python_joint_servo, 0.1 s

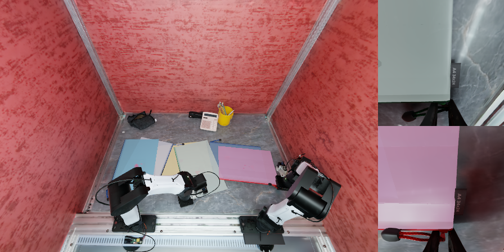R joints -42 90 45 -46 -1 -36, 173 -457 23, -1 1 -100, -10 -99 -1, 8. L joints -65 96 51 -45 0 10, 109 67 17, 0 1 -100, -97 -25 0, 11. Camera -120 52 904, 64 0 -77, 1 -100 1
right.servo_j([-0.725, 1.565, 0.792, -0.805, -0.020, -0.626])
right.gripper.move(0.008)
left.servo_j([-1.138, 1.684, 0.895, -0.788, -0.004, 0.172])
left.gripper.move(0.011)

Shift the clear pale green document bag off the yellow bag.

right.gripper.move(0.000)
left.servo_j([-1.132, 1.655, 0.902, -0.823, -0.004, 0.178])
left.gripper.move(0.000)
